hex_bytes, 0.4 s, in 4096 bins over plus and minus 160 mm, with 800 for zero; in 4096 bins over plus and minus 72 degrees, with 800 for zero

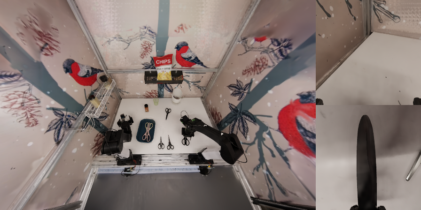R 254 821 307, -1 100 0, 98 1 -18, 17. L -343 777 470, -44 20 88, 90 3 44, 86. Camera 894, 0 77 64, 100 1 0

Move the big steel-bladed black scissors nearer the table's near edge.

78E8689DF7FA7F77B6FFF800800800800800800000
